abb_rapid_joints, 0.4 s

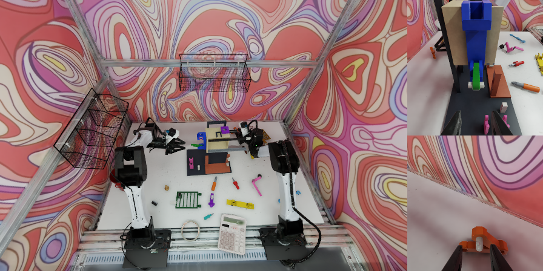R joints 6 141 81 46 -24 -11, 610 -183 49, 85 47 -24, 50 -86 8, 29. L joints 3 121 92 -59 74 88, 413 160 163, 6 -96 -28, -100 -6 -1, 31. Camera -123 65 890, 64 -2 -77, -2 -100 1
T_ROB_R: MoveAbsJ [5.6,140.8,80.8,45.6,-23.6,-10.6], vmax, fine, tool0;
T_ROB_R: g_MoveTo 28.6;
T_ROB_L: MoveAbsJ [2.8,121.4,92.3,-58.6,73.6,88.3], vmax, fine, tool0;
T_ROB_L: g_MoveTo 30.9;

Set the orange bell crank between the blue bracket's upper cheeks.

T_ROB_R: MoveAbsJ [6.2,142.3,83.3,44.4,-21.8,-10.1], vmax, fine, tool0;
T_ROB_L: g_MoveTo 32.1;
